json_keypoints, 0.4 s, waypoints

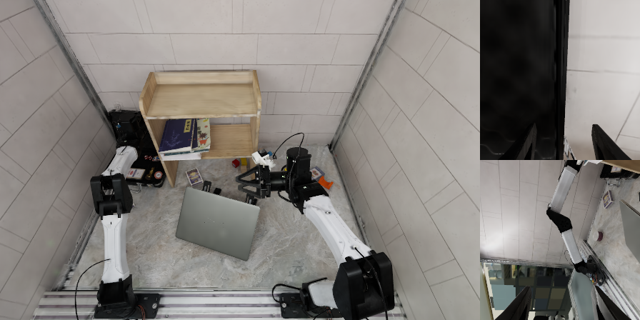R 279 -72 332, 1 99 -11, 17 -11 -98, 59. L 737 366 233, 99 -3 -14, 14 -1 99, 53. Camera -120 -64 909, 65 -1 -76, 0 -100 0
{"right": {"points": [277.6, -191.4, 345.5, 271.7, -67.7, 370.5, 285.4, -76.7, 293.1]}, "left": {"points": [617.9, 369.1, 249.3, 741.7, 365.5, 269.2, 731.8, 366.0, 197.0]}}

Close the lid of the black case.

{"right": {"points": [278.1, -191.5, 346.4, 271.3, -67.7, 371.0, 284.9, -77.0, 293.2]}, "left": {"points": [622.5, 369.4, 246.5, 745.8, 365.9, 261.8, 736.9, 365.7, 198.0]}}
